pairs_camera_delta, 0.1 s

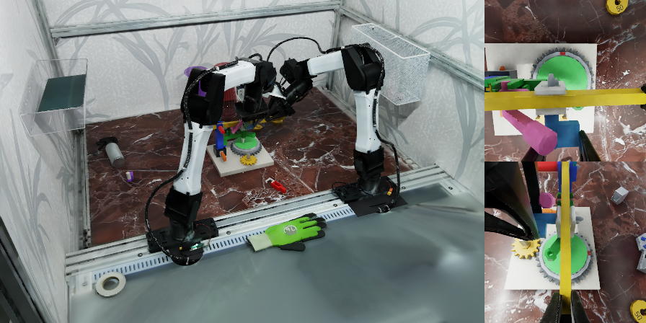R 90 -159 1435, -73 67 18, -35 -57 74, 10. L 26 -128 1377, -7 59 80, 94 -24 25, 29. Camera 861, 0 -80 -60

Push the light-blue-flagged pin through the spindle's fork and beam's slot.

R: position x=+0 y=+0 z=+0 rotation rx=-0.1 ry=+0.0 rz=+0.1 grip=-10 | L: position x=+0 y=+0 z=+0 grip=-29
